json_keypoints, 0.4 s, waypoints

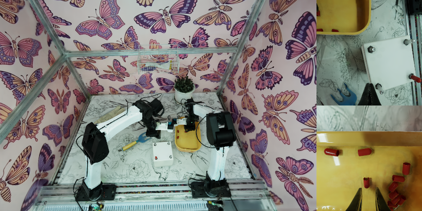R 361 -232 35, -1 10 -99, 99 -14 -2, 21. L 243 -36 156, -21 -36 -91, -98 14 17, 0. Camera -134 -38 874, 65 0 -76, -2 -100 -2
{"right": {"points": [361.9, -244.8, 154.0, 340.5, -229.6, 35.2, 381.0, -235.2, 34.2]}, "left": {"points": [268.0, 6.8, 265.6, 233.6, -34.9, 158.0, 253.1, -37.6, 154.7]}}

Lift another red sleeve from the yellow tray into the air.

{"right": {"points": [359.8, -235.9, 180.2, 338.9, -229.9, 60.4, 378.1, -242.5, 60.0]}, "left": {"points": [268.0, 6.8, 265.6, 233.5, -34.8, 158.0, 253.0, -37.6, 154.7]}}
